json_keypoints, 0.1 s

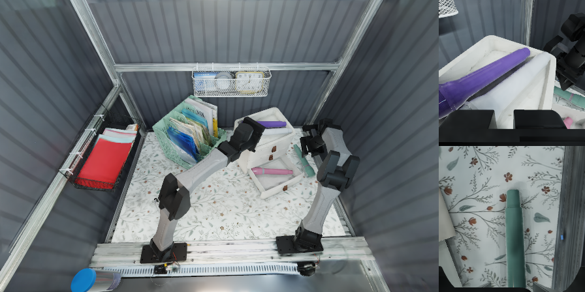R 423 -478 83, 29 3 -96, 4 -100 -2, 54. L 413 -147 253, 64 -69 -34, -74 -68 -1, 0. Camera -107 54 899, 62 -3 -79, -6 -100 -1
{"right": {"points": [387.3, -481.2, 197.5, 421.2, -440.8, 83.5, 424.2, -515.0, 82.3]}, "left": {"points": [336.4, -64.7, 294.9, 405.5, -154.2, 253.3, 420.2, -140.7, 253.6]}}

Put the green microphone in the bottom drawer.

{"right": {"points": [380.5, -481.2, 180.2, 403.6, -441.3, 63.3, 409.1, -515.4, 62.8]}, "left": {"points": [336.2, -63.3, 272.9, 403.5, -150.3, 223.8, 418.1, -136.7, 223.9]}}
